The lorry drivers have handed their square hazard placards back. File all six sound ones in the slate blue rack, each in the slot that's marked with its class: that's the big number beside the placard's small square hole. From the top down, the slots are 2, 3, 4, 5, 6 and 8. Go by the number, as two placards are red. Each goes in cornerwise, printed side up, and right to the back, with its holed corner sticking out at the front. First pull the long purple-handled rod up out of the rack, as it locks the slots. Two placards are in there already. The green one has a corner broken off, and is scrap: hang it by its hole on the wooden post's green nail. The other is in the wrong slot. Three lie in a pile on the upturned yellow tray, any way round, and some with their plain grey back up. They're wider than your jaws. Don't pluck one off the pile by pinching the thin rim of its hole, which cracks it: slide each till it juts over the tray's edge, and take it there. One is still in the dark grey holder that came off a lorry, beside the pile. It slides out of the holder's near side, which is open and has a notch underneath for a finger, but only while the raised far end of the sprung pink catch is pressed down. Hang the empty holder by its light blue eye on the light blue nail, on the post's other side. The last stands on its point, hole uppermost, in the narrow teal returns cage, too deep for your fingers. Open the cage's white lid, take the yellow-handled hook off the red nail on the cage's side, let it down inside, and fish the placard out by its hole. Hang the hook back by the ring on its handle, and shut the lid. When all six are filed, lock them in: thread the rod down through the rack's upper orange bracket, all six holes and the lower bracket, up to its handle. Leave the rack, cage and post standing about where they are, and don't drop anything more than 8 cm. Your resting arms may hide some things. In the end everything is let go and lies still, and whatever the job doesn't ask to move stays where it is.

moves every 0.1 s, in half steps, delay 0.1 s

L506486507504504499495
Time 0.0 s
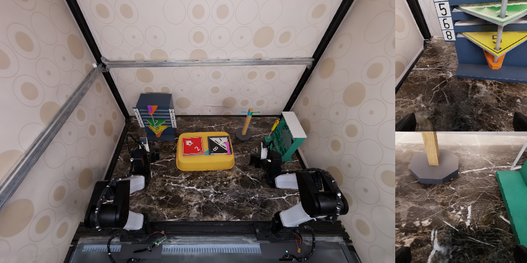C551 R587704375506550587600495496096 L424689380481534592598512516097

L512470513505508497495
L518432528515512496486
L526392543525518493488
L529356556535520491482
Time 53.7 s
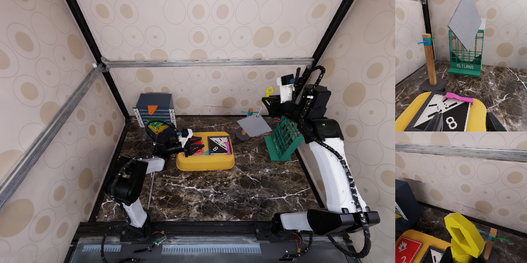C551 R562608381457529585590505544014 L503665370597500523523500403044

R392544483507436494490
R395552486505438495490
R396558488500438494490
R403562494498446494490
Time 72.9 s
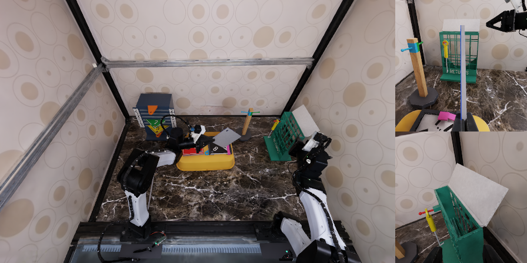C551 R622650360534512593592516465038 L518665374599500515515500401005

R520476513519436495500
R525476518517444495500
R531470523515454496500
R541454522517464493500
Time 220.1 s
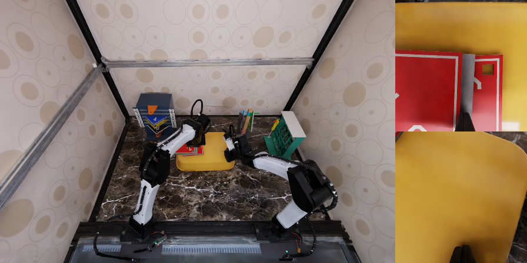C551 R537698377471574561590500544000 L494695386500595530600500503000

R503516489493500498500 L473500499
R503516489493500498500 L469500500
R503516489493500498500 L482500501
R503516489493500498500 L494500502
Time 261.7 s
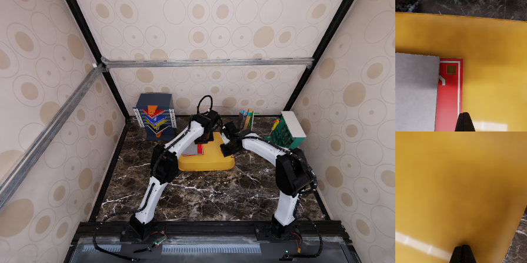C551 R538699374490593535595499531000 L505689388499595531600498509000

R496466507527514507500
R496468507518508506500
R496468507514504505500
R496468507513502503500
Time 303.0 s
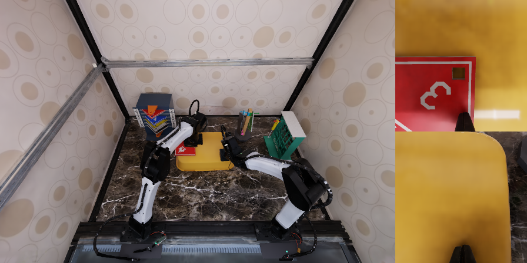C551 R536698377491574566599502511000 L491698386501598520600499500000

R507516488493498498500 L496508501
R507516488493500498500 L498508501
R505516486493500498500 L498506501
R505516486493500498500 L498506501
R505516488495498497500 L498506501
R507516488493498498500 L498506501
R507516488493500498500 L498506501
R505516486493500498500 L498506501
R505516486493500498500 L498506501
R505516486493498498500 L498506501
R507516488493500498500 L501500498497498503500
R505516488495498497500 L507492496
R505516486495498497500 L523490500
R505516488493500498500 L538490502
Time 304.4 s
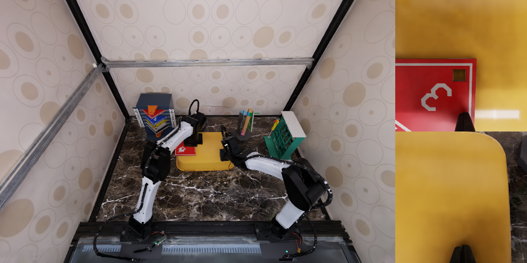C551 R536698377491574566599502511000 L491698387500598519600500501000

R507516486493500498500 L540496502502498499500
R507516488493500498500 L534506495
R505516486493498498500 L520508489
R505516486493498498500 L510510491499502498500
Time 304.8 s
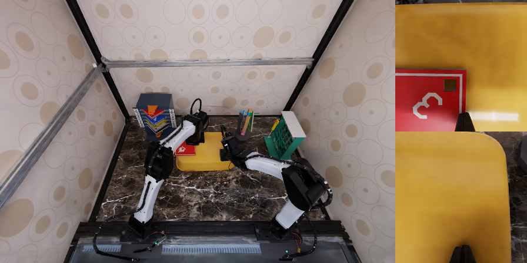C551 R536698377491574566599502511000 L494698389500598521600500502000

R505516486493498498500 L499512490
R505516486495498497500 L491512490
R505516488495500497500 L484512488
R505514488495500497500 L476512486494502502500
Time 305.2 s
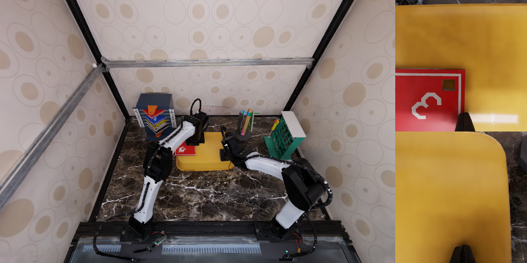C551 R536699377491574567599502511000 L494698389501597523600498501000

R505514488493500498500 L477512485492502502500
R507514488493500496500 L478512487493500504500
R507514488493500498500 L480512487493500506500
R505514488493498498500 L479512485491498506500
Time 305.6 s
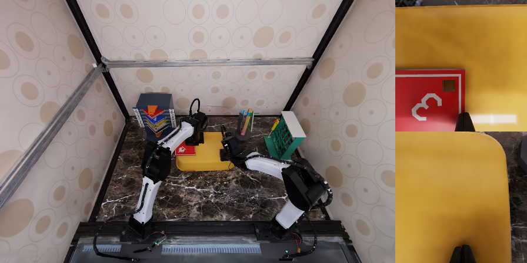C551 R536699377491574567599502511000 L494698389503597524600496500000

R505514488493498498500 L479512485491498506500
R505514488493498496500 L479512485491498506500
R505514488493500498500 L480510487493498506500
R505514488493500498500 L482512486493498506500
R505514488493500498500 L482512486491500506500
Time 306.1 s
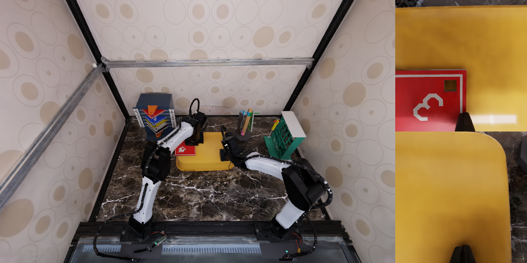C551 R536699377491574567599502511000 L493698389504597524600496501000

R505514488493498496500 L484512486491500506500
R505514488493498496500 L484512486491500506500
R505514488493498498500 L484510486491498506500
R505514488493500498500 L486510485491498506500
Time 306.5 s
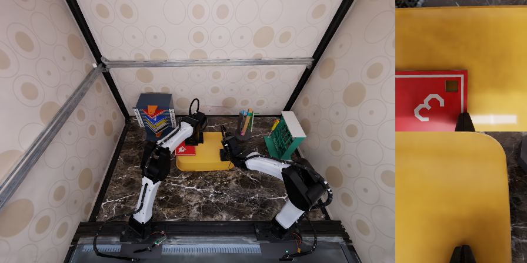C551 R536699377491574567599502511000 L493698389504597524600496500000

R505514488493500498500 L486510487491498506500
R505516488493500496500 L486510487491498506500
R505514488493498496500 L486510487491498506500
R505514488493498498500 L486510487491498506500
R505514488493498496500 L488510487493500506500
R505514486493500498500 L488510487493500506500
R505514488493500498500 L492502484491498506500
R505514488493500498500 L497492482489498507500
R505514488493498496500 L510488483491498506500
R505516488493498496500 L530484490
R505516488493498498500 L551484497
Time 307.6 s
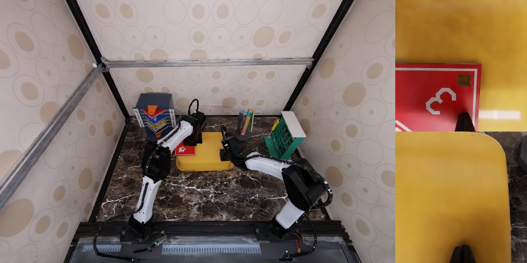C551 R536698377491574567599502511000 L490698388498598518600501502000

R505516488493500498500 L563484502505500495500
R505516488493500498500 L563488504508502492500
R505516488493500496500 L561494503510504489500
R505516488493498496500 L557500504509504487500
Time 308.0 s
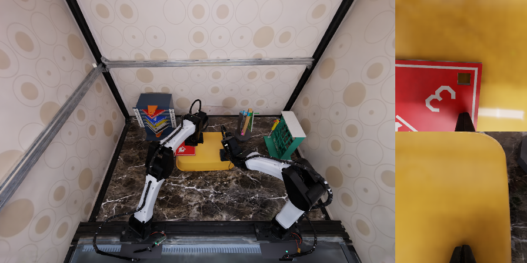C551 R536699377491574567599502511000 L491698387494598517600505503000

R505514488493498498500 L553506505507504488500
R505516488493498496500 L553506505507504486500
R505516488493500498500 L553506505507504486500
R505516488493500498500 L553506505507504486500
R505514488493500498500 L553504505507504486500
R505514488493498498500 L553506505507504486500
R505514488493498496500 L551504505507504486500
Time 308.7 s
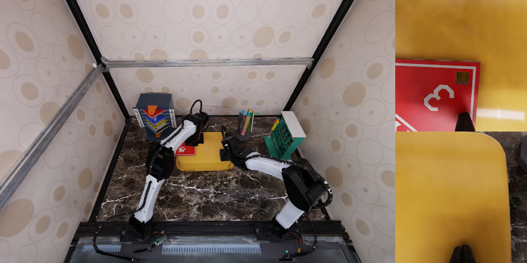C551 R536699377491574567599502511000 L491698387493598517600506504000

R505516488493498496500 L549504506507504486500
R505514488495500497500 L547504504505504486500
R505514488495500497500 L545504505505506486500
R505514488495500497500 L545504505505506486500
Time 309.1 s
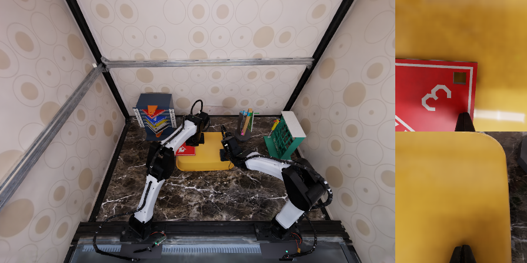C551 R536699377491574567599502511000 L492698387493598518600506504000

R505514488495500497500 L545504505505506486500
R505514488495498497500 L542504503505506486500
R505514488495500495500 L542504503505506486500
R505514488493500496500 L542504503505506486500
R505514488493500496500 L544504503505506486500
R508514490493500498500 L544504503505506486500
R507514488493500496500 L542504503505506486500
R505514488493498496500 L542504503503506487500
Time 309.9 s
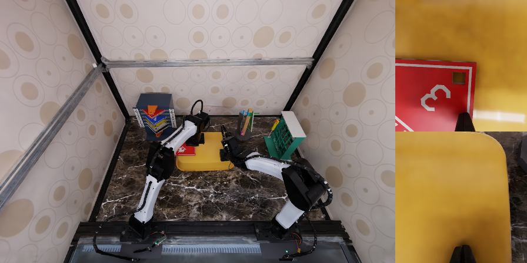C551 R536699377491574567599502511000 L492698387493598519600507504000

R505514488493498496500 L500500500500500500500
R505514488495498495500
R505514488493500498500
R505514488493500498500 L504500499
R505514488493500498500 L503486497
R505514488493498496500 L500474494498500501500
R505514488493498496500 L503460497
R505514488493498496500 L504446501501500498500
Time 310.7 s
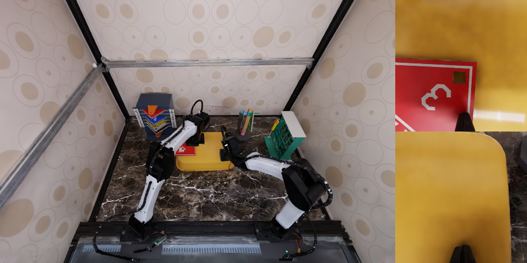C551 R536699377491574567599502511000 L491698387492598517600508504000

R505514488493500496500 L508446506505500495500
R505514488493500498500 L508450506509500494500
R505514488493500496500 L508460506509500494500
R505514488493498496500 L508466508509500494500
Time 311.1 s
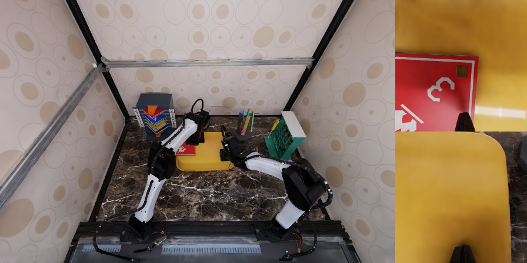C551 R536698377491574567599502511000 L491695386491598516600509503000

R505514488493498496500 L510466508509500494500
R505514488493498496500 L511466510509500494500
R505514488493500498500 L511466510509500494500
R505514488493500498500 L510470508509500494500
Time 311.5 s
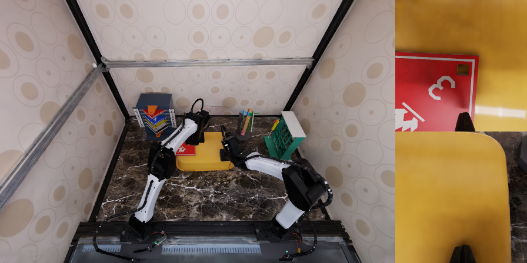C551 R536698377491574567599502511000 L492693387492598517600508504000

R505514488493498496500 L505482503505500495500
R505514488493498496500 L504486501
R505514488493498496500 L502488499
R505514488493500498500 L500488500
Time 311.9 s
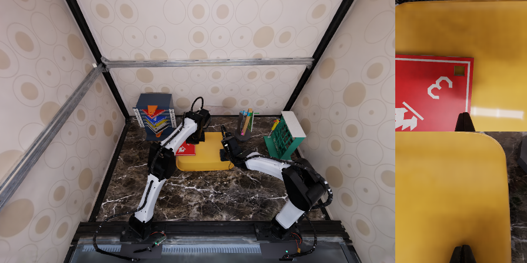C551 R536698377491574567599502511000 L492693387493598517600507504000

R505514488493500498500 L500488500
R505514488493498496500 L499490498
R505514488493498496500 L499496498
R505514488493498496500
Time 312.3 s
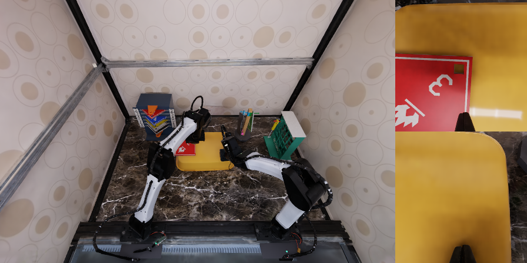C551 R536698377491574567599502511000 L492690387494598519600505504000

R505514488493500498500 L499506498
R505516488493500496500 L500508500
R505514488493500496500 L500506500
R505514488493498496500 L500506500
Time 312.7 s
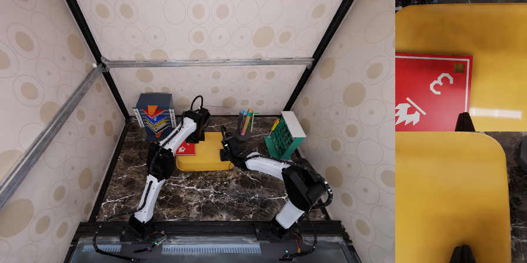C551 R536698377491574567599502511000 L492691387494598519600506504000

R505514488493498496500 L500506500
R505514488493498496500 L500506500
R505514488493500496500 L501504502
R505514488493500498500
R505514488493500496500
R505514488493498496500
R505514488493498496500 L513504503501502498500
R505514488493498496500 L535506505501504489500
R505514488493500496500 L545506505503506487500
R505514488493500498500 L536506505501504489500
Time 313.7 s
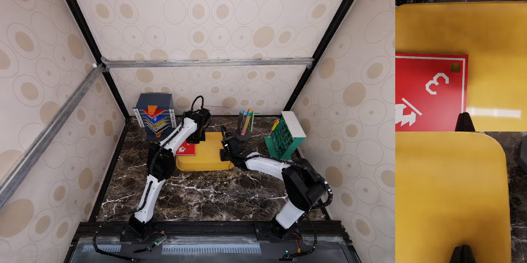C551 R536698377491574567599502511000 L495691387497598519600503502000

R505514488493500498500 L522506506502502493500
R505514488493498496500 L510506508
R505514488493498496500 L504508509
R505514488493498496500 L502508508
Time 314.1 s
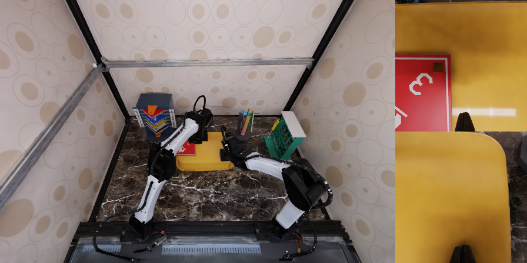C551 R536698377491574567599502511000 L498691387500598520600500501000

R505516488493500496500 L502508506
R505514488493500498500 L501508504
R505514488493500496500 L501508504
R505514488493498496500 L501508504
R505514488493498496500 L499506504
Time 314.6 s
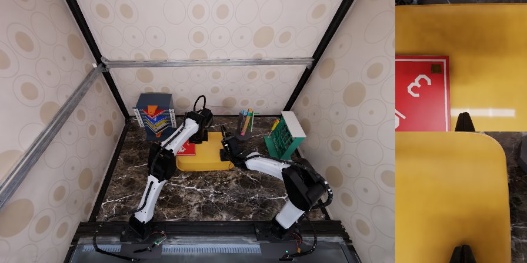C551 R536698377491574567599502511000 L498691387500598520600500501000

R505514488493498496500
R505514488493500496500
R505514488493500498500 L498496501
R505514488493500496500
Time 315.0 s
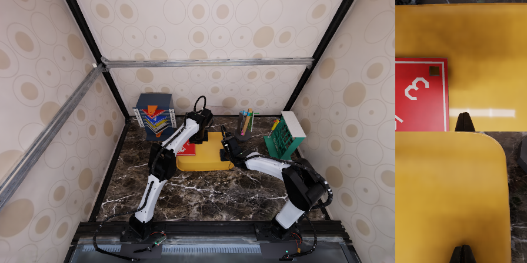C551 R536698377491574567599502511000 L498692387500598520600500501000

R505514488493498496500
R505514488493498496500 L501510502
R505514488493498496500 L503520503501500498500
R505514488493500498500 L501532504
R505514488493500498500 L498540499
R505516488493498496500 L498526499500500500500
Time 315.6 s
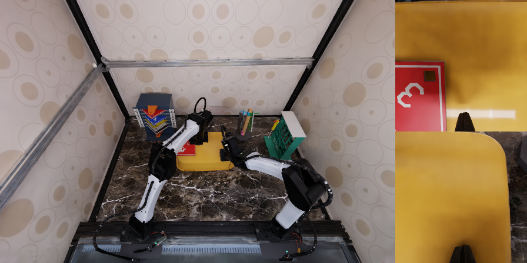C551 R536698377491574567599502511000 L498697387500598519600500501000

R505514488493498496500 L499510498
R505514488493498496500
R505514488493500498500
R505514488493500498500
